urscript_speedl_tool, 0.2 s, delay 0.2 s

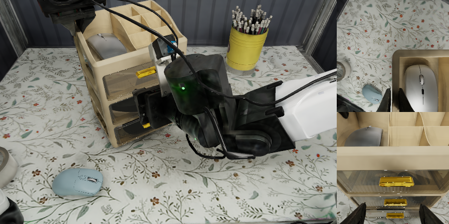R -25 307 376, -48 29 82, 86 2 50, 72. L -177 212 445, -22 90 37, 85 -1 52, 9. Camera 497, 1 70 71, 100 -1 0

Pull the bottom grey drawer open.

speedl(in_tool([-0.142, 0.009, 0.034, 0.01, -0.01, -0.02]), a=5) # right
rq_move(46) # right
speedl(in_tool([0.000, 0.000, 0.000, 0.00, 0.00, 0.00]), a=5) # left
rq_move(245) # left
